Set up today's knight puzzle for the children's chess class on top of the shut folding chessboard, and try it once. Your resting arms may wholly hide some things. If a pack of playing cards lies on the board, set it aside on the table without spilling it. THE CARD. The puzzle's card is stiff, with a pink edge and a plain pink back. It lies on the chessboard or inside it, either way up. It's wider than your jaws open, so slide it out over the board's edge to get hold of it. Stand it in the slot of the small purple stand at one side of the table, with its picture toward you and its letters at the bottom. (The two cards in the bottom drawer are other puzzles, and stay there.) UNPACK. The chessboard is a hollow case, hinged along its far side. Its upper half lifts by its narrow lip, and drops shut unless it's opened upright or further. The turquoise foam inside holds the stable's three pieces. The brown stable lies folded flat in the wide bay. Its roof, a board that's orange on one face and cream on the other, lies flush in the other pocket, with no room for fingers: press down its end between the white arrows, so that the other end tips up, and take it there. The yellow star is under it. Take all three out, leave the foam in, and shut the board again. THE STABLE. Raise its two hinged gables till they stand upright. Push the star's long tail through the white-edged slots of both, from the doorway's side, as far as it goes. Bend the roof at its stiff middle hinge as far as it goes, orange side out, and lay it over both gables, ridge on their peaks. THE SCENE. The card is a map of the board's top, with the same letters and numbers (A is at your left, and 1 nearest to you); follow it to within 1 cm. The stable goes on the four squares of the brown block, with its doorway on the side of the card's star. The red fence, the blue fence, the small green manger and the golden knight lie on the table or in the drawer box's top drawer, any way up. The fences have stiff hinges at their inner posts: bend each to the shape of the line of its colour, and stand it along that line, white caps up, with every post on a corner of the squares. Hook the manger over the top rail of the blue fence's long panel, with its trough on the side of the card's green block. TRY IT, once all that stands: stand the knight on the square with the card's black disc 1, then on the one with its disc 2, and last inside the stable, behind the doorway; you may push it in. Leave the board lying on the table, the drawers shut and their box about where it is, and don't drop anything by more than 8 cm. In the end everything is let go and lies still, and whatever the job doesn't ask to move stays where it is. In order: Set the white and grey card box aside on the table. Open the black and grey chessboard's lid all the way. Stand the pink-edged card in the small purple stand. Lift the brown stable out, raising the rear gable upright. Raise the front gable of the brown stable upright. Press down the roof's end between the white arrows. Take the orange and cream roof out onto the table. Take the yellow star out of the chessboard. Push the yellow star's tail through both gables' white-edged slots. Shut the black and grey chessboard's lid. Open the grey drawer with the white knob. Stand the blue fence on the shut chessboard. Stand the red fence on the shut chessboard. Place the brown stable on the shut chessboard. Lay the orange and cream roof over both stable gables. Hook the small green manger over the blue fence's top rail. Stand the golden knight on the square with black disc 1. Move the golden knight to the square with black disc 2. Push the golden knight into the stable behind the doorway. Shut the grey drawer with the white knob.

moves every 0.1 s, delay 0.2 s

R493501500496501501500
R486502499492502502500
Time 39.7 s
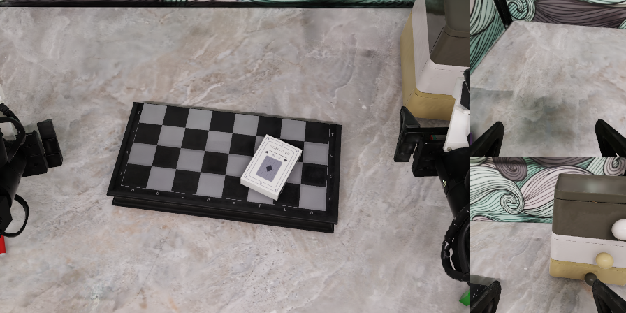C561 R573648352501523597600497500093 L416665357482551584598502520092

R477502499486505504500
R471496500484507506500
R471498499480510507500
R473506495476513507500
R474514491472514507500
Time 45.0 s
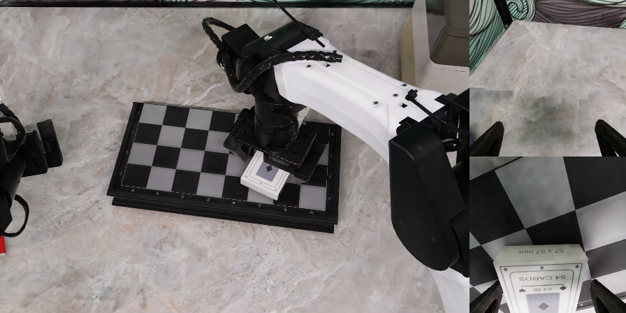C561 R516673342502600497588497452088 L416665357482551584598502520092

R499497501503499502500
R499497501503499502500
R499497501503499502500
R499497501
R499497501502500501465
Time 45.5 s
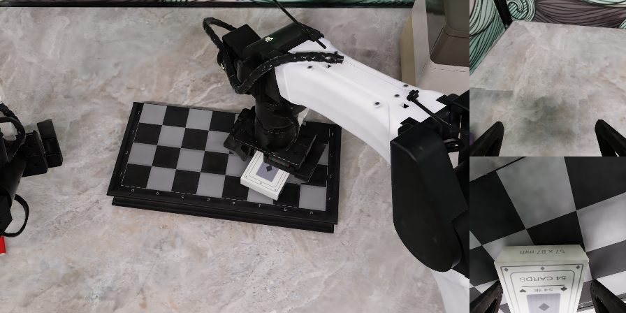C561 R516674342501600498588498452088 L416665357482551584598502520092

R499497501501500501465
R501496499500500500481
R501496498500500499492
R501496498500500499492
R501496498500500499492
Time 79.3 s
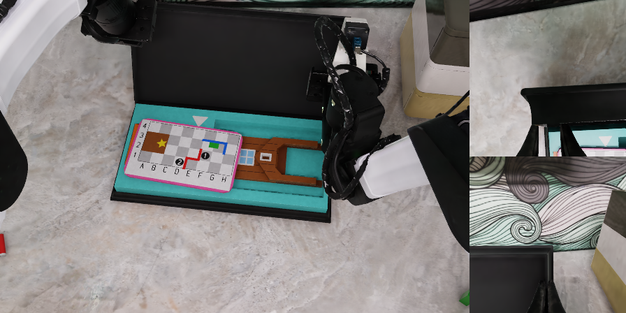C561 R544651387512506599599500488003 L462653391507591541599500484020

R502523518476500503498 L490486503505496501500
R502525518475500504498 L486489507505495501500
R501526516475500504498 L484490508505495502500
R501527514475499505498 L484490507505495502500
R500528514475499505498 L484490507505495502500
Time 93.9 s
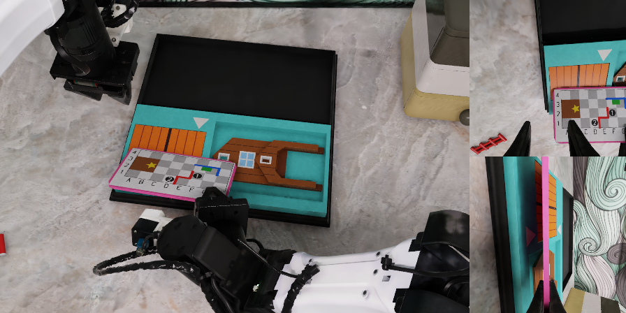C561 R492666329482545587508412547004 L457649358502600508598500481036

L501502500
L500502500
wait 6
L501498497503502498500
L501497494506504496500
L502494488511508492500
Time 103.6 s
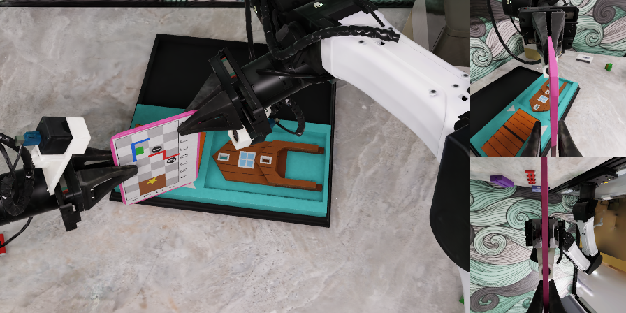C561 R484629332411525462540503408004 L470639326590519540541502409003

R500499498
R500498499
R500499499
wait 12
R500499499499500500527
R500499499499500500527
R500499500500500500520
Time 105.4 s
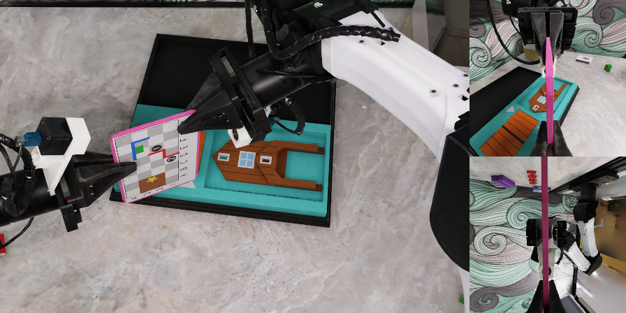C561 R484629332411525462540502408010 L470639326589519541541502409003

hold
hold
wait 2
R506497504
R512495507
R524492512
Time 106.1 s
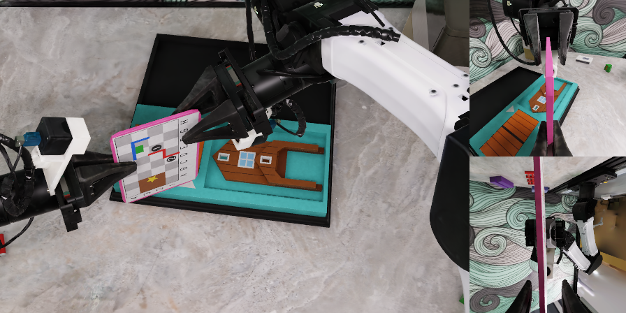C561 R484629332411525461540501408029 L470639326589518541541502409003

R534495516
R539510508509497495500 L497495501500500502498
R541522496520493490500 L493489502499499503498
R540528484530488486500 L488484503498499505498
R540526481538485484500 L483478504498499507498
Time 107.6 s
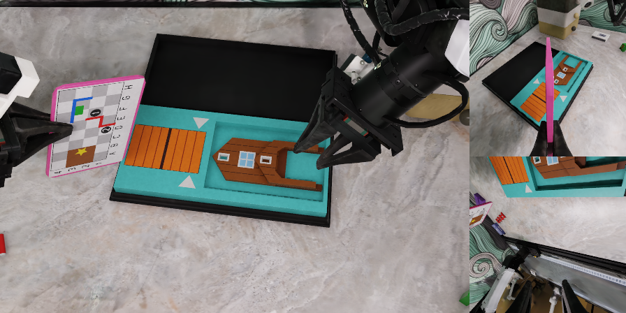C561 R526632322445583488582551476029 L448629335575550543548501413003

R550521503536472469500 L430517492474497532498
R550519503535472467500 L426520490471497534498
R543516505529476470500 L424523488469497535498
R536512508523480474500 L422524487469496535498
R526508512517486480500 L421528486468496535498
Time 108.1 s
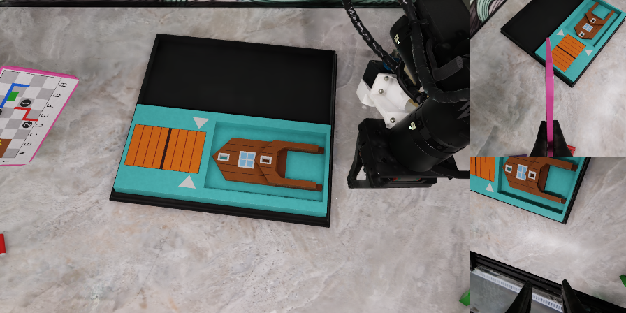C561 R542638316474596511595523522029 L420633342546582533555502417003

R519508512512490484500 L420529486469495535498
R512507510508494488500 L428529486472496531498
R508505509506496492500 L437528485475496528498
R505504509505498494500 L453525483480497521498
R504504508504499495500 L465521485484498516497
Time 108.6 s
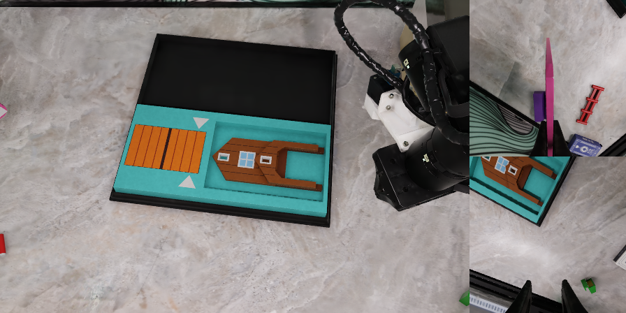C561 R548639317486597520593506536029 L392645346507599509560502420003

R504503508503500495500 L477514487489498511498
R504503507503500496500 L484511489491499507498
R503503506502500496500 L491508489493499504498
R502504504 L495507488493499501497
R501503502 L497506487493499500498
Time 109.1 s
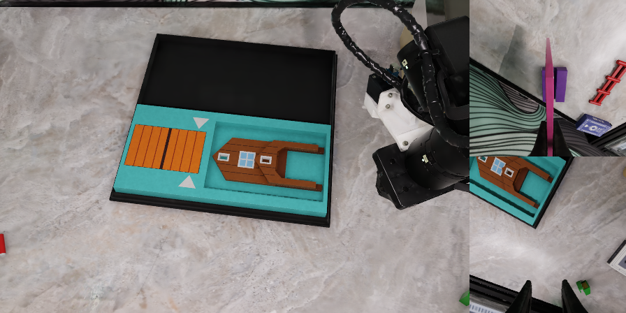C561 R549639318488597523593502537029 L384650345492600501561505421003

R500503501 L498505487493499500498
R500502500 L498505487493499500498
R499502500 L499505487493499499498
L499505488494499499498
L500503490495499499498
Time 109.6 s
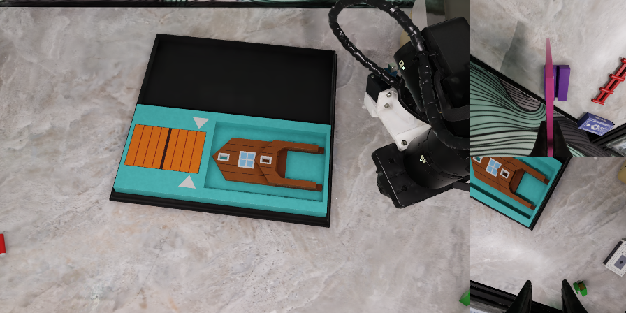C561 R549640319490597524593500537030 L383651345491600499561505421003

L501501493496500499498
L502500496
hold
hold
L500498502
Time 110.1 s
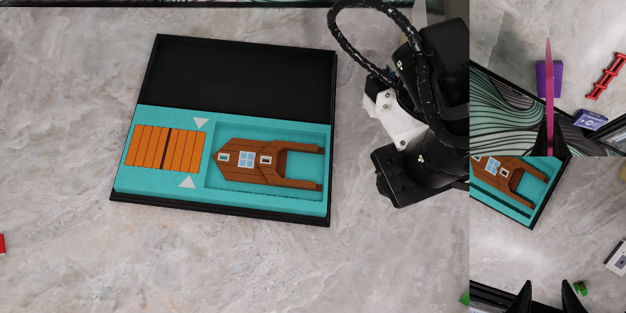C561 R549640319490597523593500537030 L383652342493599493561499421003

L500498502
L500498502
L500498502
L500498502
L500498502
L500498502
L500498502
L500499502
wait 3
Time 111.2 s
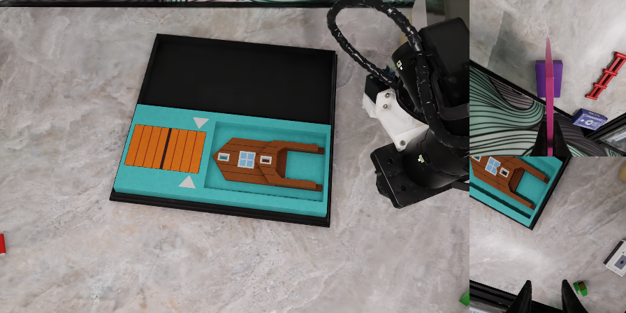C561 R549640319491597523593500537030 L383652342492600494561500421003

L501503501
L502506501501501501498
L503510501501502501498
L504513499
L504510499
L504505500501502501498
L503502500
L503501499
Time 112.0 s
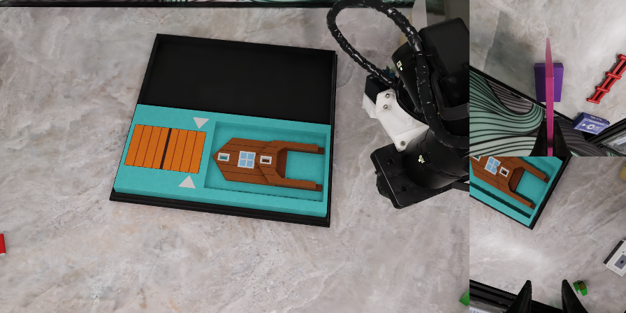C561 R549640318491597523593500537030 L383656342492600494561500421003

L503500498
L503499498
L503499497
L502498498
L501496499
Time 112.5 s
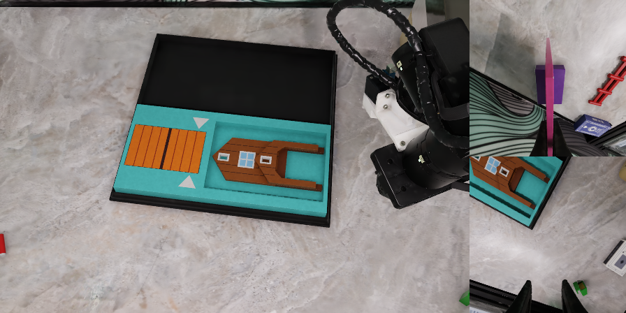C561 R549640318491597523593500537030 L384657342492600494561500420003

L500495500
L500496500
hold
hold
hold
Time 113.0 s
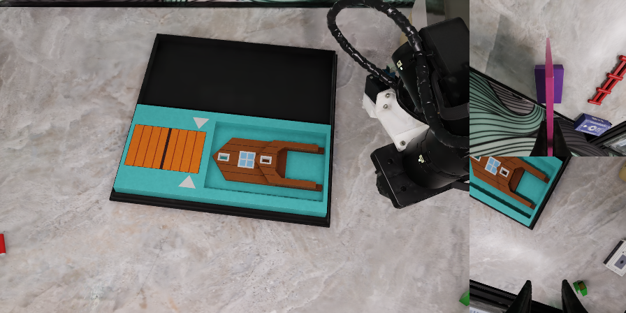C561 R549640318491597523593500537030 L384655342491599495560501420003

hold
L500502499
L500503499
L500503499
L500503500
L499503501
L499503501
L499504501
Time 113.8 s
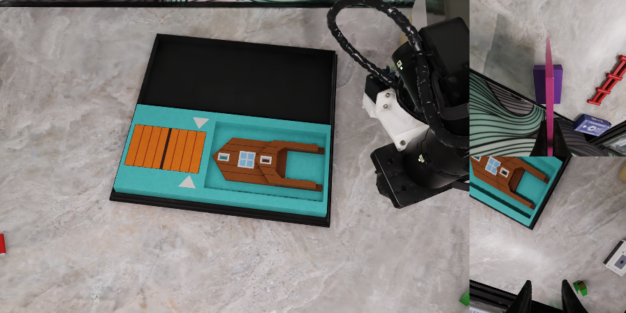C561 R549640319491597523593500537030 L384656342492599494560500420003

L499504501
L499504501
L499504501
L499505501
L499506500
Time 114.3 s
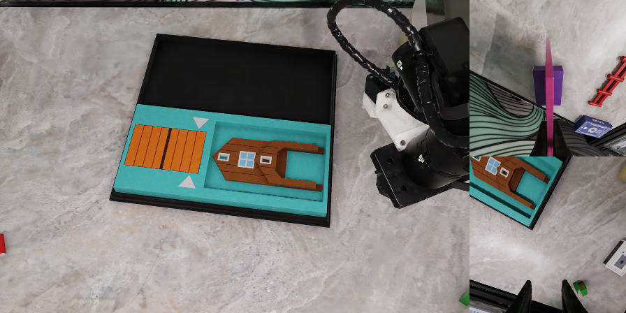C561 R549640319491597523593500537030 L384657342492599494560501420003

L499507501
L499508501
L499507501
L499507501
L499505501
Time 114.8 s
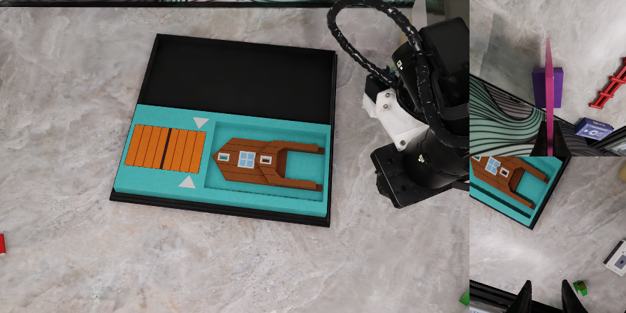C561 R549640319491597523593500537030 L384660341492599494560500420003

L498503502
L499501502
hold
hold
hold
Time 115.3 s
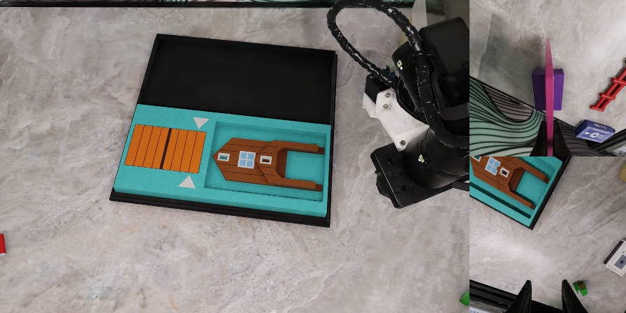C561 R549640319491597523593500537030 L384661342492599495560501420003

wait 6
L499501501500500500526
L499501501501500500525
L499501501500500500518
hold
hold
hold
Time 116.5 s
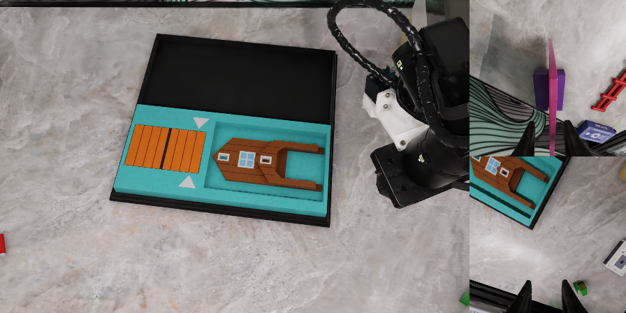C561 R549640319491597523593500537030 L384661342491599495560501420027

hold
hold
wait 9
L500493499
L500486499
L500476500
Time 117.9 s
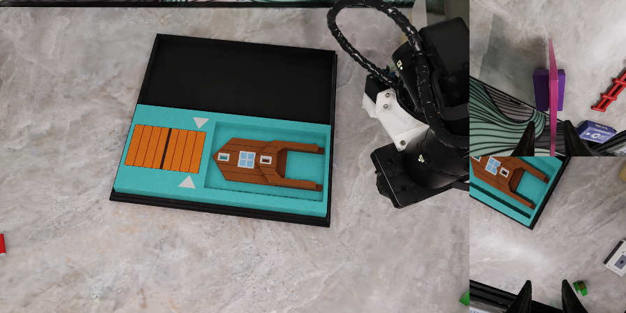C561 R549640319491597523593500537030 L384661342491599495560501420027

L501471498
L520466498500504495505
L539465497500507491505
L565474498501512485511
L584480501503515481509
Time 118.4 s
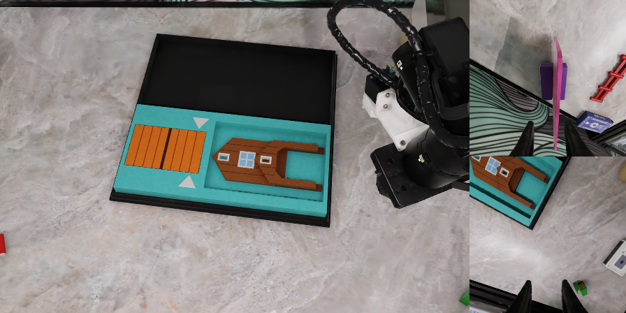C561 R549640319491597523593500537030 L386650344492600497558502419032

L593487501505515478512
L595490500506515477508
L593495500506514476512
L592498504507513476508
L591501507508512476512
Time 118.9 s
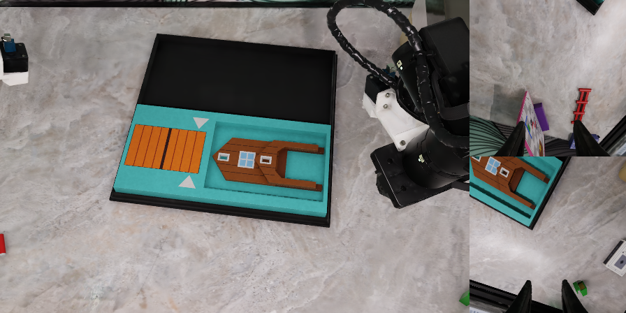C561 R549640319491597523593500537030 L418648345513599496536492407051

L591501509509512476508
L591502510510511475512
L591504511509511475508
L590508511508511474512
L590512513507512474508
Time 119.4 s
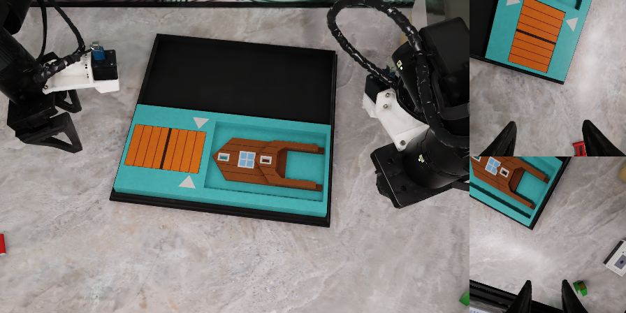C561 R549640319491597523593500537030 L452652346536593496514491401070

L589521512505512475512
L589525511505512475508
L579525510504511477509
L569523509504510478505
L552519509504507482500
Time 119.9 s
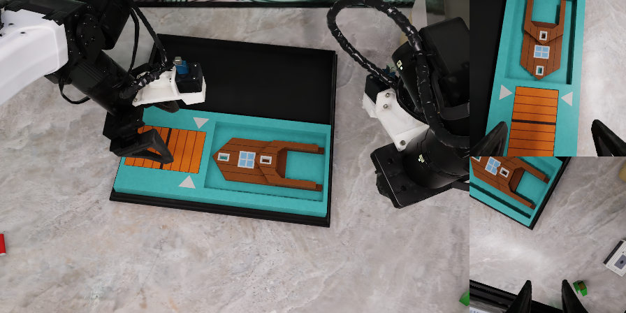C561 R549640319491597523593500537030 L485661347556582492493495400087

L540515508504504485500
L527508506503502488500
L519506503501501490500
L513504500500501492500
L509503498499501494500
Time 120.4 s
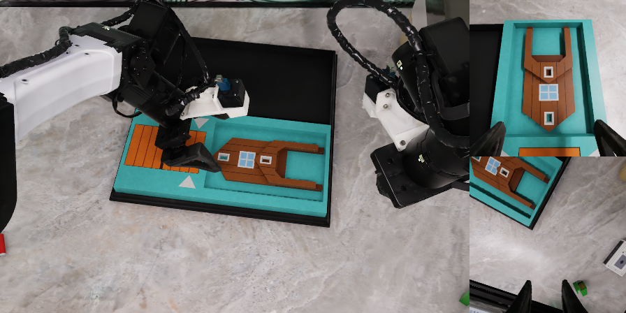C561 R549640319491597523593500537030 L498668350566575491486500401089

L508501496498501495500
L507500496498501495500
L507500496498500496500
L507500496498500496500
L506501496498500496500
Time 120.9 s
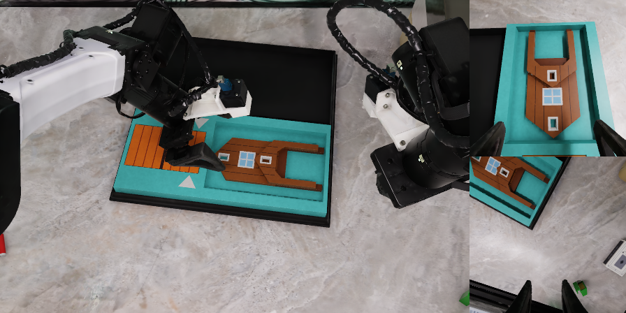C561 R549640319490597523593500537030 L499669351567574491486501401089

L504501496498500497500
L502500498
hold
hold
hold
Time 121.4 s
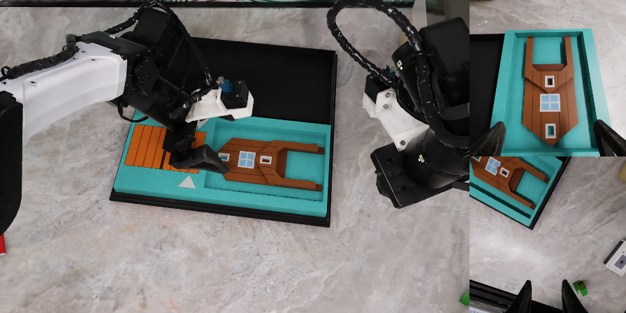C561 R549640319490597523593500537030 L500669350570571490486500401089

hold
L501505499
L503510499
L505514499
L505516499
L504516501
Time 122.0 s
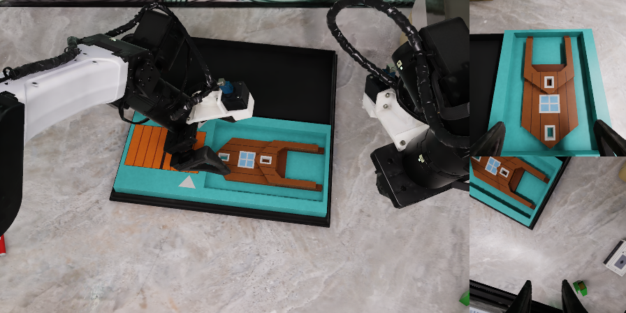C561 R549640319490597523593500537030 L501671349570571490486499401089

L502514502
L501514503
L500514503
L500511503
L500508503
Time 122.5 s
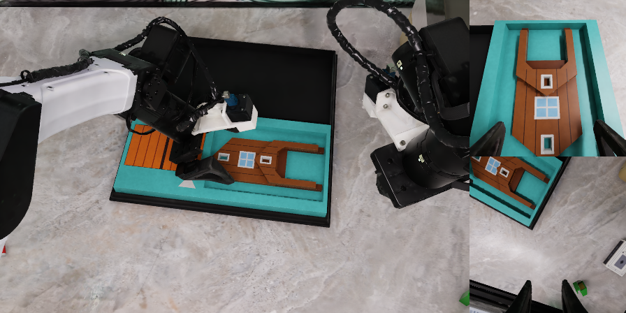C561 R549640319490597523593500537030 L502677348570571489486499401089

L500504503
L499502502
L499502502
L499502501
L499501502
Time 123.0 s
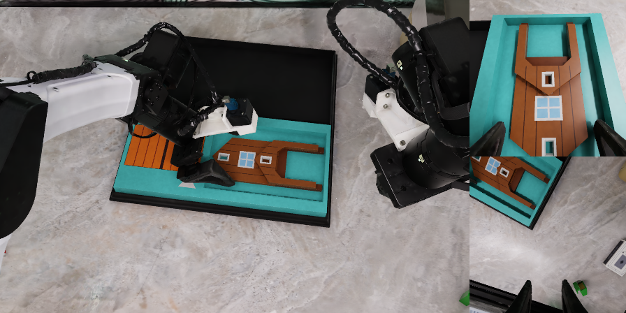C561 R549640319490597523593500537030 L502679349570571490486499401089

L499501501
L499501501
L499501501
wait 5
L499501501501500501460
L499501501501500501460
L499501501501500501460
L499501501500500501460
L499501501500500501460
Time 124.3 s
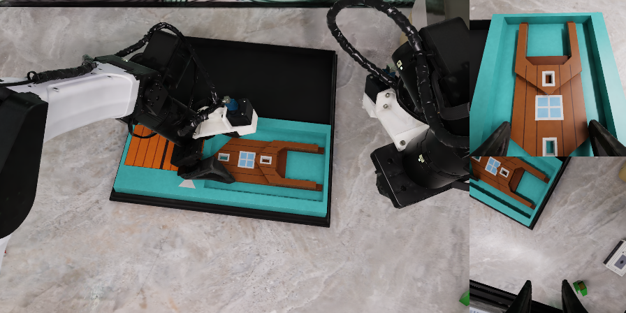C561 R549640319490597523593500537030 L502679349570571490486500401078

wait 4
L500495501
L500490500
L500486500
L500481500
L495464498
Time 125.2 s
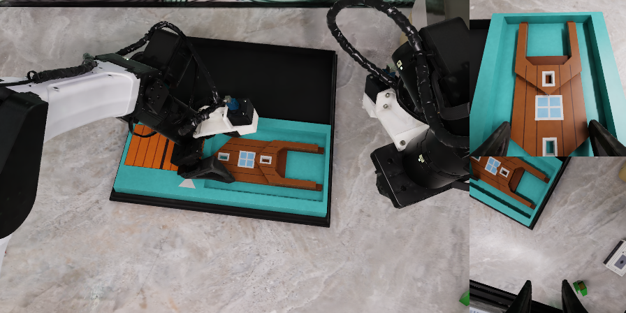C561 R549640319490597523593500537030 L502678349569572490486499401078

L491446496
L472439482502499497490
L455433469504498495490
L437441459505497494490
L432455457505497494490
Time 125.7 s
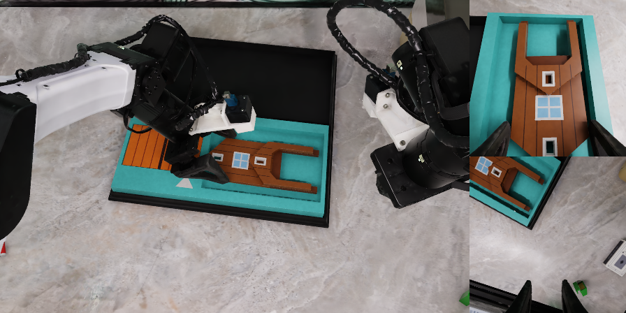C561 R549640319490597523593500537030 L495671344565575488487495401078

L436474455504499493490
L439487452503501493490
L441495451504502492490
L443498452505502492490
L453502457506502491490
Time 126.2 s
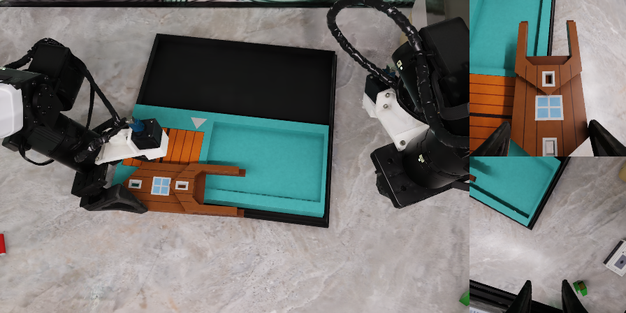C561 R549640319490597523593500537030 L464667328564576493496494400078

L463506463507503491490
L478508473507504491490
L488507481507504492490
L497503490506503493490
L502503495505502493490
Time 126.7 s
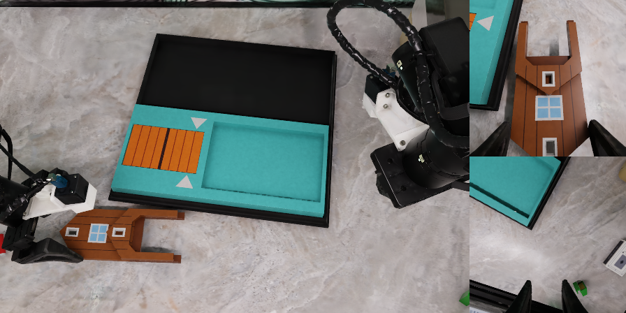C561 R549640319490597523593500537030 L446675315566575494496495400078

L504499497504501494490
L505496498503500494490
L505492498502499494490
L505491498501499494490
L505491497501499494490
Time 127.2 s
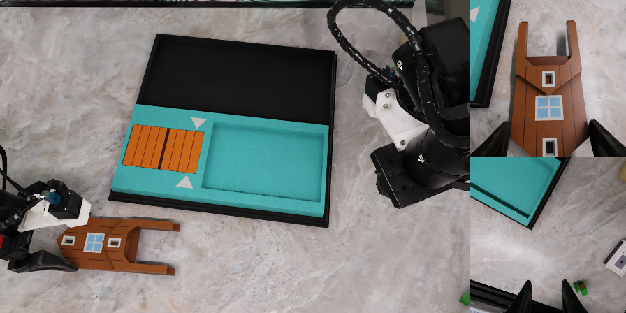C561 R549640319490597523593500537030 L445678314566575495493499400078

L505491497501498494490
L506491497500498494490
L507491498500499494490
L506490500501499495490
L504492500501499496490
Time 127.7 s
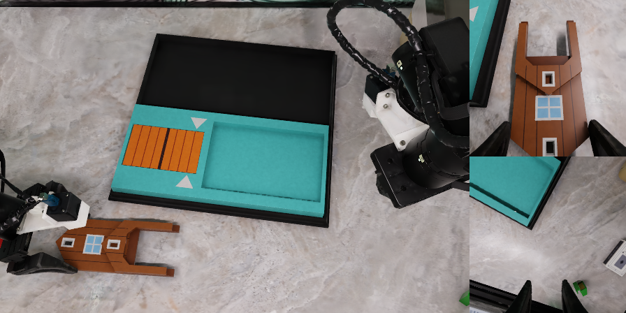C561 R549640319490597523593500537030 L445678313568574495494499400078

L502494500
L501498500
hold
hold
hold
